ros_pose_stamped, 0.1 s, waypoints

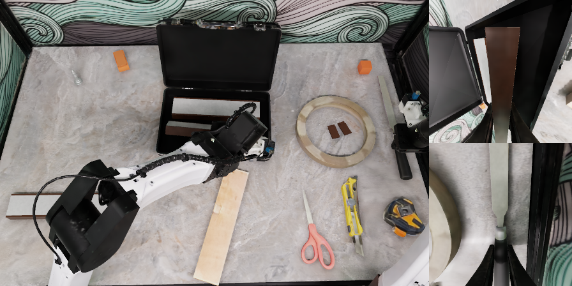R 404 -484 18, 21 -1 -98, -1 -100 1, 20. L 403 -16 75, 68 -1 -73, -73 9 -68, 22. Camera -1 7 840, 45 0 -89, 0 -100 0
right_pose: {position: {x: 0.4037, y: -0.4842, z: 0.0179}, orientation: {x: 0.994, y: -0.007, z: 0.104, w: 0.005}}
right_gripper: {position: 0.0198}
left_pose: {position: {x: 0.4035, y: -0.0161, z: 0.0752}, orientation: {x: -0.627, y: 0.688, z: -0.248, w: 0.268}}
left_gripper: {position: 0.0220}

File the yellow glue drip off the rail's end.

right_pose: {position: {x: 0.4033, y: -0.4845, z: 0.0179}, orientation: {x: 0.994, y: -0.007, z: 0.105, w: 0.008}}
right_gripper: {position: 0.0000}
left_pose: {position: {x: 0.4146, y: -0.0172, z: 0.1078}, orientation: {x: -0.631, y: 0.667, z: -0.283, w: 0.279}}
left_gripper: {position: 0.0000}
